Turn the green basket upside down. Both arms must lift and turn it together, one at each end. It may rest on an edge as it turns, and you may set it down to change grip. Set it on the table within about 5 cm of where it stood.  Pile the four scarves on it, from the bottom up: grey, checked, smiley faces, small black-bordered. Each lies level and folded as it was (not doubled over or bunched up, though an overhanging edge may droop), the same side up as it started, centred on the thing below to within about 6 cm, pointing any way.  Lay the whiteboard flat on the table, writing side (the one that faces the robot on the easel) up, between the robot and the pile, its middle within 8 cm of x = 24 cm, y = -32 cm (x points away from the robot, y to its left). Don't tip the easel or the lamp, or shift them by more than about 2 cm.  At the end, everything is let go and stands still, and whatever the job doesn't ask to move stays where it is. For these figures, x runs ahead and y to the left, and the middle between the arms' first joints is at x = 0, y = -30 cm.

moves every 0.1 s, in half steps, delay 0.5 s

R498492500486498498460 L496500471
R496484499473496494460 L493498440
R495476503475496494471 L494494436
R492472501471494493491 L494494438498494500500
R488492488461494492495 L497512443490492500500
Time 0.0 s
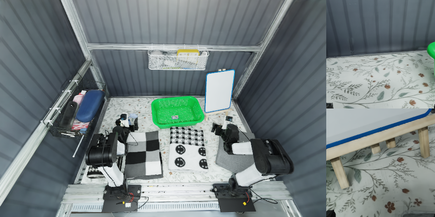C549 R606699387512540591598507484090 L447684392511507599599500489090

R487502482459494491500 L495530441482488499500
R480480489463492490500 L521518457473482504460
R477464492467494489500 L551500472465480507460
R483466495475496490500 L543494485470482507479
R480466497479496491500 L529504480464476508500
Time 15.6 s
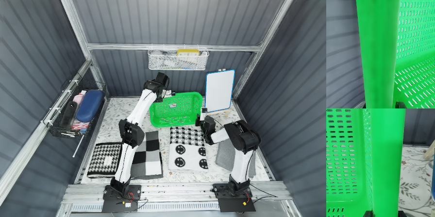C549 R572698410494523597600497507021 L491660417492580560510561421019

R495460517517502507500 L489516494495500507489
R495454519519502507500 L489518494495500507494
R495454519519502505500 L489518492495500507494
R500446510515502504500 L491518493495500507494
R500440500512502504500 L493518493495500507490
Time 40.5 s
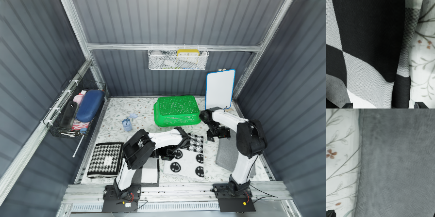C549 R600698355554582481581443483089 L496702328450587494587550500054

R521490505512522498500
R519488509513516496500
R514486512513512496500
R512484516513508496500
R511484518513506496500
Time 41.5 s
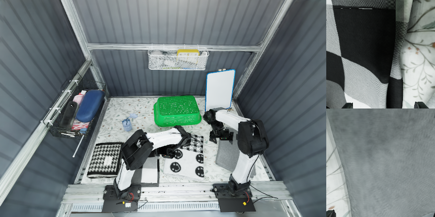C549 R603700351550582473578444471089 L497700330453588499588547501054

R504488513508500499500
R502490511506500499500
R501494506
hold
hold
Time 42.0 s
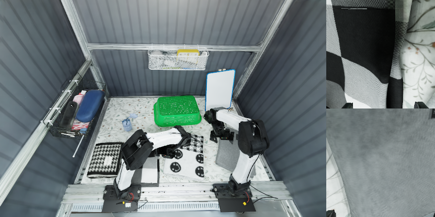C549 R603700352550582473576444467089 L497700330453588499588547501054

hold
hold
R506528501502498502500 L490528500501496506500
R512552504504496503500 L484550501502494512500
R514558502504496503500 L483556505502494512500
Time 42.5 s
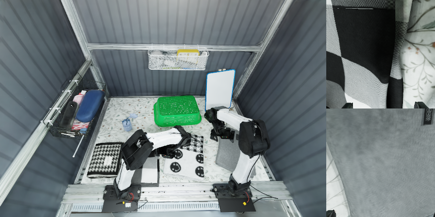C549 R604698353551583476575444466089 L497701330453588499588547501054

R516558503502494500500 L490560511505494509500
R514552504502494500500 L492558511506496503500
R510542502500494500500 L496544510
R515536494498494502493 L493536509504498503492
R517532493496496501493 L491528509504498503492
R520530487494496501500 L483528505
R516526490496496501494 L481526503499500504494
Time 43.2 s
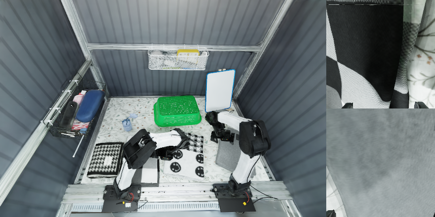C549 R606704353550584478575445464089 L494707329449586497586551502054

R514526488496496499494 L485522504502500502494
R512520488494496499500 L493518507
R508520489494496499490 L495518505502500502490
R506522489492496499491 L497522504500500502491
R504524486492496499495 L497522504499500504494
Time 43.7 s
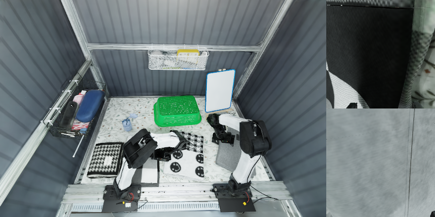C549 R609709352550584479576446463081 L490712329448585497585552503043

R504522486492498499482 L498518502499500504482
R504522486492498499491 L497518504499500504491
R504520486492498499482 L498518502499500504484
R502520486492498501482 L498520500497500504486
R502520488492498501482 L498520500497498504488
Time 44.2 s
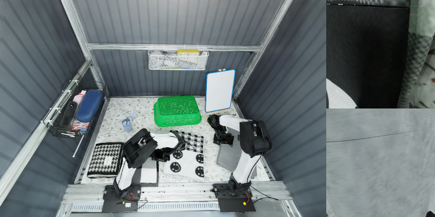C549 R610711352550584479576446464070 L490714329448586497586552504031

R502520486492498501482 L500520498498498502489
R502518488492498501491 L502518498498498500493
R502516488492498501491 L502516498498498500493
R500512490492498501491 L504516499498498500493
R499508492494500501490 L504516499
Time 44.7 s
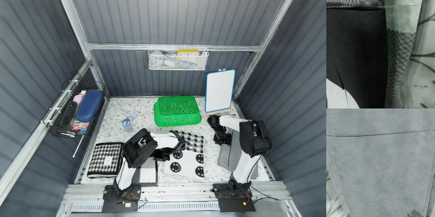C549 R610711352551584480576446464047 L489714330447585498585553503016

R497508493 L504514499
R497506493 L504514499
R497506495 L506514499
R497506493 L506514499
R497506495 L506514499
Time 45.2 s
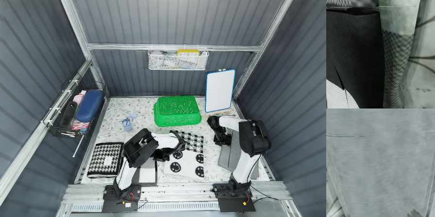C549 R611712351552583479575444466047 L489714330446584498584554502016

R497506495 L506514499
R497506493 L506514499
R497506493 L506514499
R497506493 L506514499
R497506493 L506514499
R497506495 L506514499
R497502493 L506514499
R495496491493502503490 L506514499
R498484489493498503490 L506514499
R498470489492496501490 L506510499499496496491
R501446492492492501490 L504510499499496496495
R503424496492488501490 L506510499501498496495
R509396506496480501490 L504510499500498498495
R514374516502474500490 L504510499
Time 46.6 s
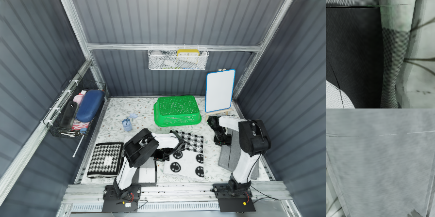C549 R611712351552583478575444466047 L489714330446584498584555502011

R520358525508466501490 L506510499
R526352530508460499490 L506510499
R534354530509454497490 L506510499
R538358530509450495490 L506510499
R540364527509448495490 L506510499
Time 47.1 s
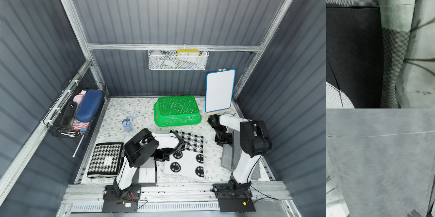C549 R612705350552582476578443475047 L489715330445584498584555502011

R540368527511446494490 L506510499
R536376526511448494490 L506510499
R533382523513450492490 L506510499
R529394523515456492490 L506510499
R527402522515462492490 L506510499
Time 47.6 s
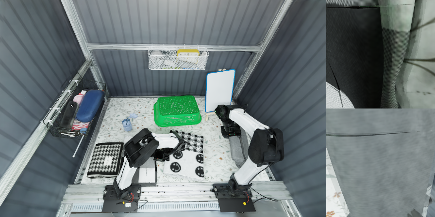C549 R615686355552585490585447490047 L489715330445584498584555502011

R523410522519472493490 L506510499
R519414521523480494490 L506510499
R512426516525488496490 L506510499
R508434515525494496490 L506510499
R503440517527496496490 L506510499
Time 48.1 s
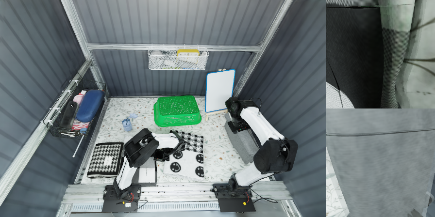C549 R621673358551586503585450515047 L489715330445584498584555502011

R501442516527498496490 L506510499
R501442516527498496490 L506510499
R501442516527500496490 L506510499
R504448515525500496490 L506510499
R504464513517500497490 L506510499
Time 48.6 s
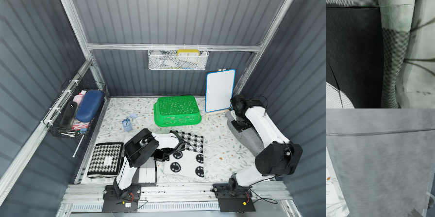C549 R624669359550586507583450524047 L489715330445584498584555502011

R503486509509500495490 L506510499
R503500507 L506510499
R503504505 L506510499
R504504503 L506510499
R502506500 L506510499
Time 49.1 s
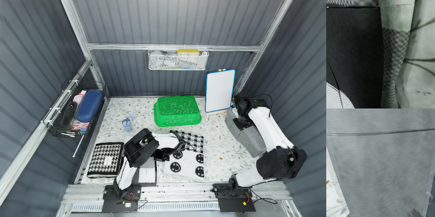C549 R624662360550585516583447519047 L489715330445584498584555502011

R502506498 L506510499
R500506498 L506510499
R500508498 L506510499
R498508498 L506510499
R498506498 L506510499
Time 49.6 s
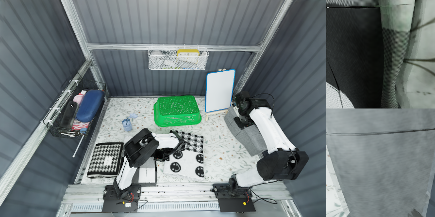C549 R624661361552584518582446517047 L489715330445584498584555502010

L506510499
L506510499
L506510499
L506510499
L506510499
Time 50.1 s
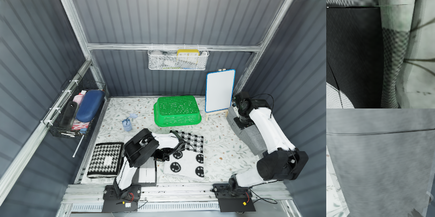C549 R624661361552583517582445518047 L489715330445584498584555502010

L506510499
L506510499
L506510499
L506510499
L506510499
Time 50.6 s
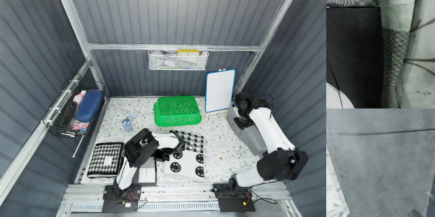C549 R624661361552584517582445518047 L489715330445584498584555502010

L506510499
L506510499
L506510499
L506510499
L506510499
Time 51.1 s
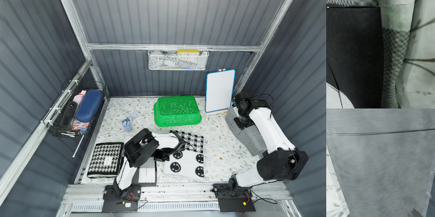C549 R624661361552584517582445518047 L489715330445584498584555502010

L506510499
L506510499
L506510499
L506510499
L506510499
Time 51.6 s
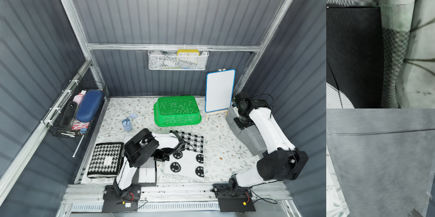C549 R624661361552584517582445518047 L489715330445584498584555502010

L506510499
L506510499
L506510499
L506510499
R498496498498498500490 L506510499
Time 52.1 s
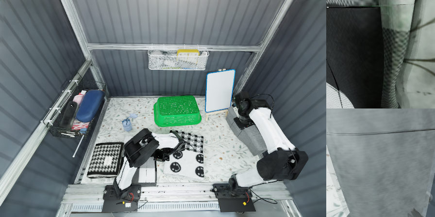C549 R624661361552584517582445518047 L489715330445584498584555502010

R495490495497496495490 L506510499
R487478492497490491490 L506510499
R483466491498486488490 L506510499
R477450492503480480490 L506510499
R475436492508476477490 L506510499
R464420496515470472490 L506510499
R460408500517466470490 L506510499
R450408508521464467490 L506510499
R447412516523464467490 L506510499
R444422519525466470490 L506510499
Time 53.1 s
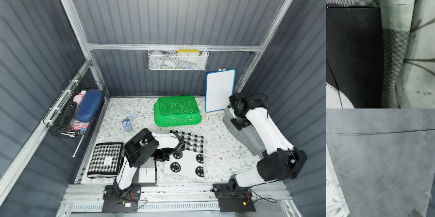C549 R618660360554581520576442530047 L489715330445584498584555502010

R443424525526468474490 L506510499
R458432524527476480490 L506510499
R455432529529478484490 L506510499
R448434532529478484490 L506510499
R444436534530478487490 L506510499
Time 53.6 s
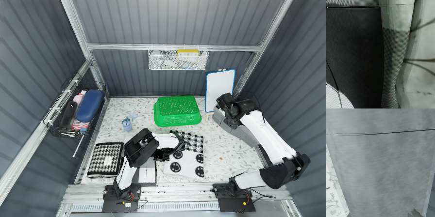C549 R604650362557570542554429545047 L489715330445584498584555502010

R435440538530478489490 L506510499
R432448544528478490490 L506510499
R424450547528478492490 L506510499
R447454538523486496490 L506510499
R447452538525488498490 L506510499
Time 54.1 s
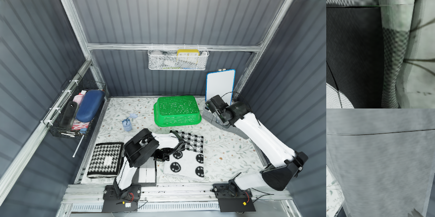C549 R592644366554562558538421549047 L489715330445584498584555502010

R443452542524486500490 L506510499
R426452545524482500490 L506510499
R437456541524486502490 L506510499
R436456545524488504490 L506510499
R434456546524486504490 L506510499
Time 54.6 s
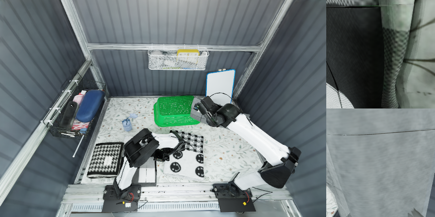C549 R578641371545554571525416549047 L489715330445584498584555502010

R423454553523484506490 L506510499
R436456545523488508490 L506510499
R436456548523488510490 L506510499
R433456554523486510490 L506510499
R419456562522482512490 L506510499
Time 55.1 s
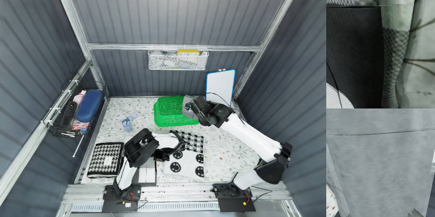C549 R565640377536549579515413547047 L489715330445584498584555502010

R433458550520486513490 L506510499
R431462554518484515490 L506510499
R430460560518482515490 L506510499
R420458572520480517490 L506510499
R438460559520484517490 L506510499
